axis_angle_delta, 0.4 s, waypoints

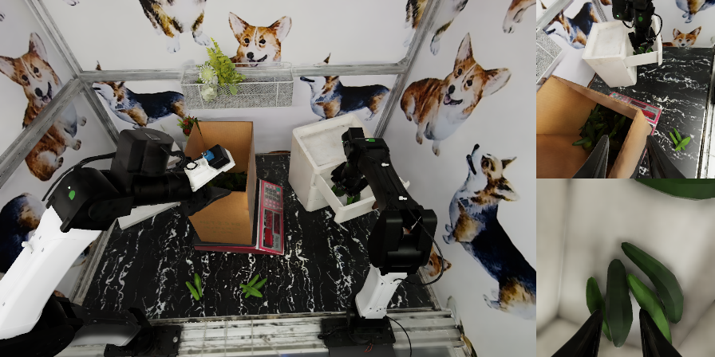R 385 -318 190, 23 -4 -97, -79 -60 -16, 39. L 228 46 430, 49 -66 -57, -87 -39 -30, 40. Camera -122 -47 854, 65 -2 -76, -4 -100 -1

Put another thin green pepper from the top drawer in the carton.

right position: 0.0 0.1 -1.2; rotation: 0.63 -0.60 0.49 0.5; gripper: 4.1
left position: -7.0 -2.6 -10.3; rotation: 0.55 -0.05 -0.83 27.8; gripper: 3.3
